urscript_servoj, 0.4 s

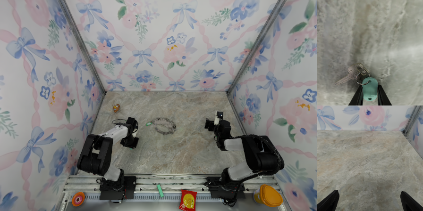R joints 2 89 21 45 8 1, 383 -318 86, 91 -11 -39, -10 -99 5, 91. L joints -13 87 43 -45 -1 1, 222 259 13, 1 0 -100, -23 -97 -1, 19. Camera -123 75 886, 63 0 -78, 0 -100 0
servoj([0.0334, 1.5495, 0.3596, 0.7920, 0.1367, 0.0143]) # right
rq_move(0) # right
servoj([-0.2298, 1.5241, 0.7495, -0.7796, -0.0131, 0.0213]) # left
rq_move(203) # left

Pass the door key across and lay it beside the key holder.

servoj([0.1979, 1.4879, 0.3131, 0.7920, 0.2674, 0.0456]) # right
rq_move(112) # right
servoj([-0.2367, 1.4850, 0.8147, -0.8954, -0.0104, 0.0140]) # left
rq_move(255) # left
